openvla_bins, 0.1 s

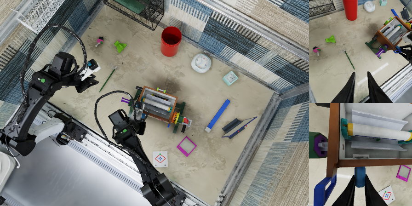R -67 84 1079, 30 -23 93, 93 28 -23, 21. L -269 -103 981, 57 -5 82, 48 84 -27, 27. Camera 1189, 0 -18 -98

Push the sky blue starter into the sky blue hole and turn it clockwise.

128 128 128 128 128 128 0 128 128 128 128 128 128 73
